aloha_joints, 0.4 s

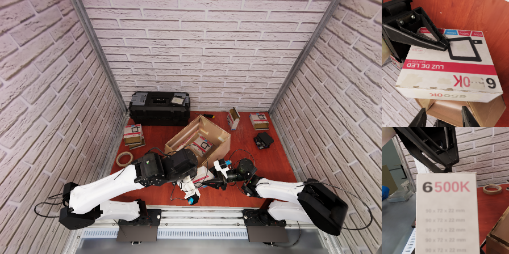R joints 45 71 16 55 -52 9, 125 0 210, -11 99 0, 98 11 -18, 37. L joints -68 65 77 -67 -11 94, 129 59 279, 37 -45 -81, -24 80 -55, 38. Camera -128 71 893, 63 -1 -78, 0 -100 2
[-1.195, 1.143, 1.338, -1.164, -0.192, 1.637, 0.41, 0.786, 1.240, 0.275, 0.954, -0.912, 0.166, 0.40]

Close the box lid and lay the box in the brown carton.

[-0.582, 0.944, 1.334, -1.188, 0.019, 1.801, 0.37, 0.834, 1.257, 0.501, 0.819, -1.036, -0.240, 0.38]
